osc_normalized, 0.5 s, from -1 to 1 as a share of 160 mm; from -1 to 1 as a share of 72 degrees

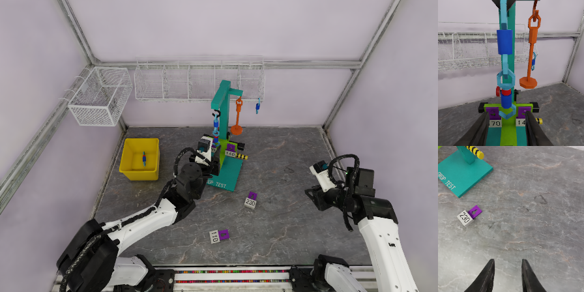R 247 -283 195, 60 30 -74, 40 -91 -3, 30. L 368 69 296, 95 -32 1, -32 -95 -1, 42. Camera -102 56 877, 63 -1 -77, -1 -100 1

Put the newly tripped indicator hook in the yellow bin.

[0.004, 0.001, 0.005, 0.002, -0.003, 0.002, 0.33, 0.000, 0.000, 0.000, 0.000, 0.000, 0.000, 0.10]
